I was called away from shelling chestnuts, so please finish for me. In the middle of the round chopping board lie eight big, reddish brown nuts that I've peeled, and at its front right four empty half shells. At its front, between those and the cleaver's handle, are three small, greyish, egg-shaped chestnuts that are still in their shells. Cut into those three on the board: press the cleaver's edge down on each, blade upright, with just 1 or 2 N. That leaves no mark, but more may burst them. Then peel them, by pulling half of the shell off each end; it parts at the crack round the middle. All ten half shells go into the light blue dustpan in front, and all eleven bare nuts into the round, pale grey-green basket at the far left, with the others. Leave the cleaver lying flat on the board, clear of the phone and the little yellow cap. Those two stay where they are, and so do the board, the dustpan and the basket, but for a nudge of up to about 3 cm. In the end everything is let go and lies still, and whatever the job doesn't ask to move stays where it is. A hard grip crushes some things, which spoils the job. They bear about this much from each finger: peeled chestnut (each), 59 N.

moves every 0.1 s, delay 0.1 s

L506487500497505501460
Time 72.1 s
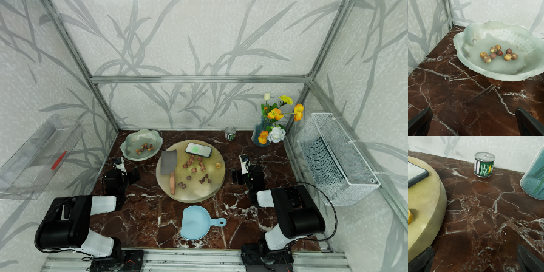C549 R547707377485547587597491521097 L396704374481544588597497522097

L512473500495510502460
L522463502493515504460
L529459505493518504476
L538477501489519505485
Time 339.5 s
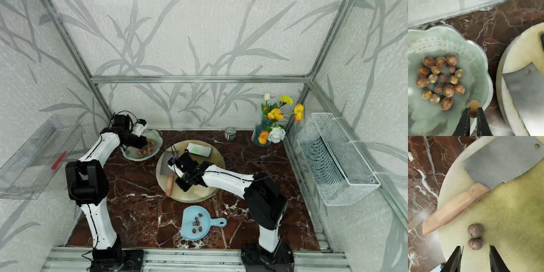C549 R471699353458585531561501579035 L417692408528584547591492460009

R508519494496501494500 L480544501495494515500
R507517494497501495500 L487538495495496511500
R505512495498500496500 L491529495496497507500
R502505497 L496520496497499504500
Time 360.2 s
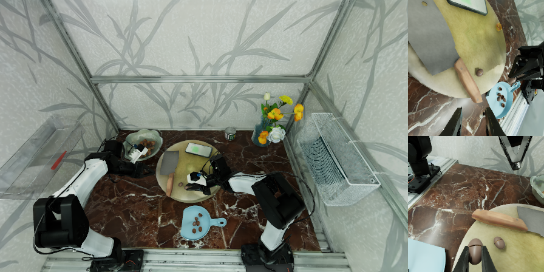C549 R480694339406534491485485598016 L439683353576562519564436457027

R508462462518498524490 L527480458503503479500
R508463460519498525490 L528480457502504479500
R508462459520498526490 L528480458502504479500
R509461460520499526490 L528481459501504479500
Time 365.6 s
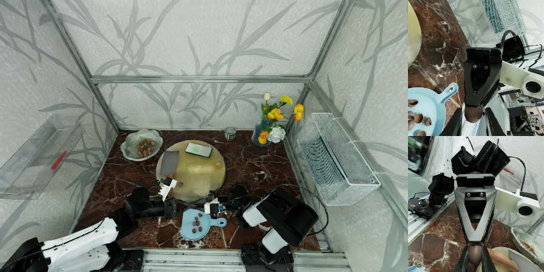C549 R485680316400497493496451587016 L484679317596522516527416453027

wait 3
L500501499500500501492
L500501499500500501492
L500501499500500501484
L500501500500500500486
L500500500500500500488
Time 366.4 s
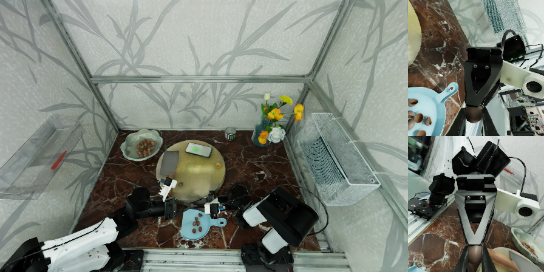C549 R485680316400497493495451587016 L484680316596523516528416454018

L500500500500500500492
L500500500500500500492
L495500499500500500492
L491499498
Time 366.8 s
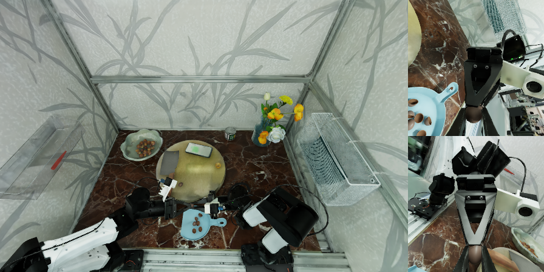C549 R485680316400497493495451587016 L484680316596523516528416454018

L488498498
R501500502 L485497497
R501502503 L484498500
R501503503 L484500500500499500489
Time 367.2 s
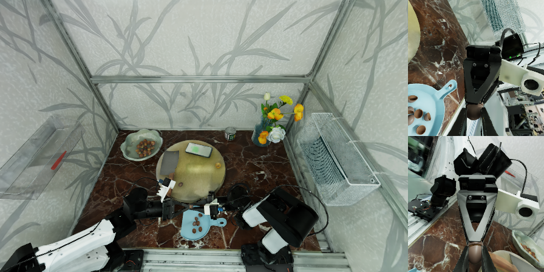C549 R485679315400496492495450587016 L481678315596523515527416454012

R500503502 L487501498501500500490
R500503501 L488507496499501501494
L488510495498501502500
L500500500500500500500
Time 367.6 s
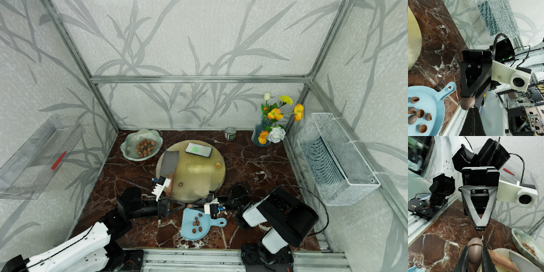C549 R485680316400496492495451587016 L478675316597520517526416452000

L500500500
hold
L499497502
L499497502
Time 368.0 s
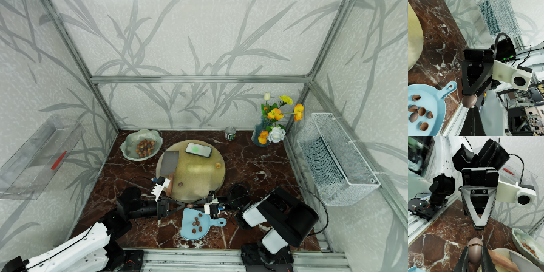C549 R485680316400497492495451587016 L478676316596521516526416453000

L499497502
L499497501
L499497501
L499497501501500499531
L499498501501500499531
L500498500501500499522
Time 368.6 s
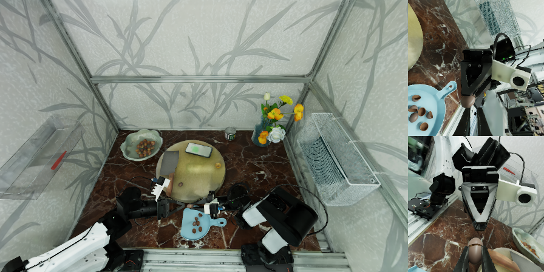C549 R485680316400497492495452587016 L478675316596521516526416453030

L500498500
hold
hold
L502505500499501501500
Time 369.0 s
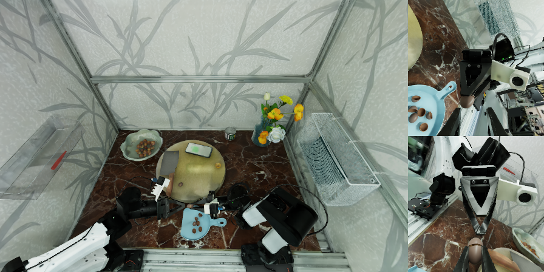C549 R485680316400497492495452587016 L478675316597520517526416452031

L504510500
L504511500498501502500
L503509499
L501507499
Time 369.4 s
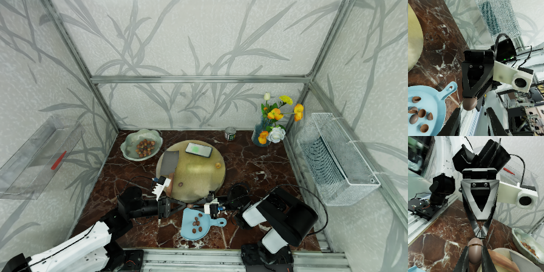C549 R485680316400497492495451587016 L479676316596521516526416453031

L504507499
L507508500
L509509500
L510508501
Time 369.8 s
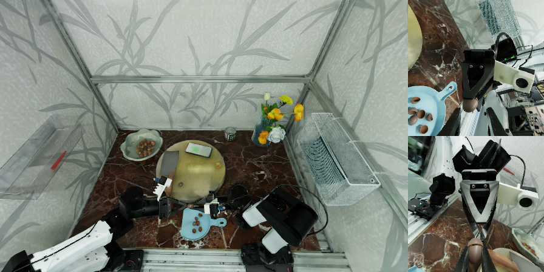C549 R485680316400497492495451587016 L480677316597521515526416453031

L507505502
L508503502
L508503503
L508502502
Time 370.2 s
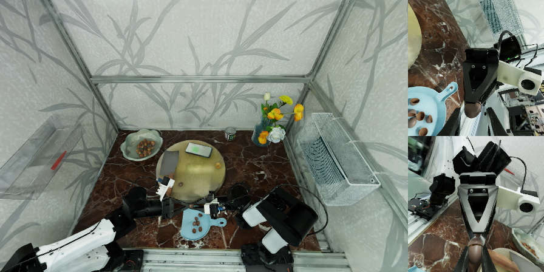C549 R485680316400497492495451587016 L482678316596522515526416452031

L506501502
L503499502
L503499502
L502500501
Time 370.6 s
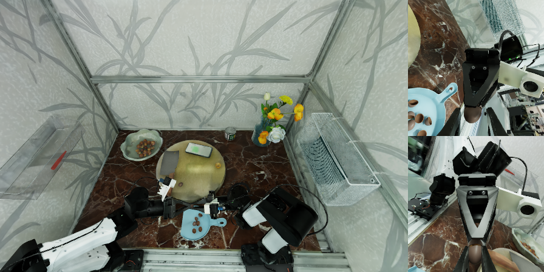C549 R485680316400497492495451587016 L483679317596522515526416452031

L502501501
L502501501
hold
hold
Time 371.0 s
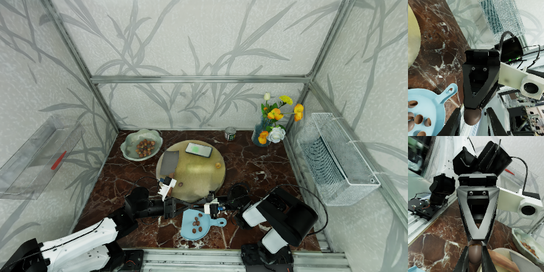C549 R485680316400497492495451587016 L484679317596522516527416453031

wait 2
L499501498
L499502496
L499502496
L499502496
